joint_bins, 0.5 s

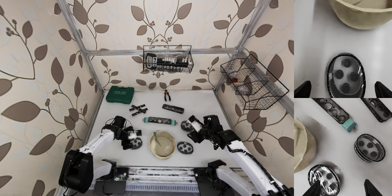R joints 15 49 39 -46 -13 -18, 210 -205 149, 47 36 -80, 60 -80 -1, 61. L joints -14 69 35 -42 27 68, 194 176 76, 12 -50 -86, -99 -10 -8, 93. Camera -145 48 887, 66 4 -75, 1 -100 -4

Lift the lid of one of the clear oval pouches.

128 128 128 127 128 128 163 126 143 118 148 127 122 255
